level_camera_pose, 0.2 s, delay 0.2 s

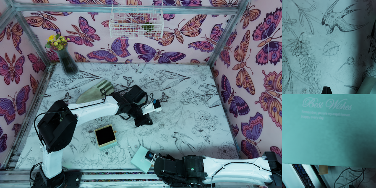R 106 820 142, -36 91 22, 48 -3 88, 41. L 67 750 333, 66 73 -17, 14 -35 -93, 0. Camera 851, 2 83 56, 100 -3 0
R526705286464591522548497588041 L517688333566573483514465407000

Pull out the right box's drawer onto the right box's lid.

R522706286460589521547500588042 L517688333566573483515465407000
